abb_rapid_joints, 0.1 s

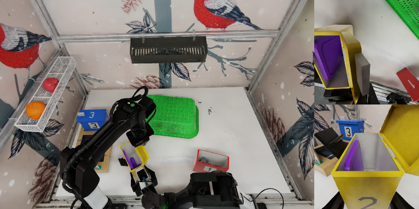R joints 89 124 53 57 57 11, 156 154 83, 86 49 -15, 50 -87 0, 62. L joints -34 95 93 -85 5 -63, 245 125 188, -2 -9 -100, 50 -86 7, 0. Camera -109 48 894, 63 2 -78, 0 -100 -3
T_ROB_R: MoveAbsJ [88.6,124.2,53.5,57.2,57.2,11.2], vmax, fine, tool0;
T_ROB_R: g_MoveTo 62.0;
T_ROB_L: MoveAbsJ [-33.6,95.0,92.6,-84.7,5.4,-63.2], vmax, fine, tool0;
T_ROB_L: g_MoveTo 0.0;

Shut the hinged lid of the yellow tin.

T_ROB_R: g_MoveTo 20.6;
T_ROB_L: MoveAbsJ [-30.0,88.3,86.1,-85.3,5.5,-59.1], vmax, fine, tool0;
